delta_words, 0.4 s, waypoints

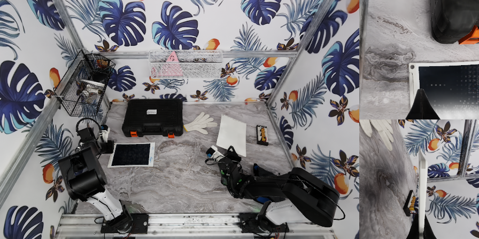R 252 752 425, 30 17 94, 25 -96 9, 4. L -389 832 490, 8 81 58, 100 -8 -3, 0. Camera 897, -1 77 63, 100 1 0

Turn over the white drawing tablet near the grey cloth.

R right 7 down 46 away 15 tipnear 14 cw 6 tipright 6 close 4 L left 32 down 30 away 6 tipaway 5 ccw 3 tipleft 5
